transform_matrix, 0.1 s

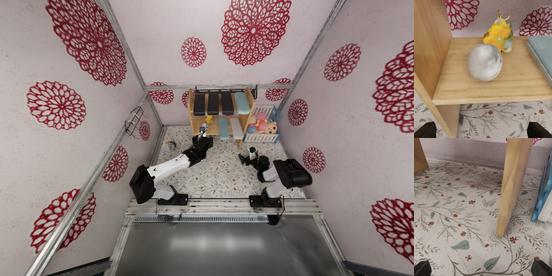R 322 -214 86, 86 43 -27, 45 -89 -1, 91. L 344 103 263, 95 -2 -30, -2 -100 -1, 80. Camera -161 52 878, 63 3 -78, 2 -100 -2
right matrix: 0.249 0.448 0.859 0.322 0.117 -0.894 0.433 -0.214 0.961 -0.007 -0.275 0.086; gripper: 0.091
left matrix: 0.300 -0.019 0.954 0.344 -0.015 -1.000 -0.015 0.103 0.954 -0.010 -0.301 0.263; gripper: 0.080

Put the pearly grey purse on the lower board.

done
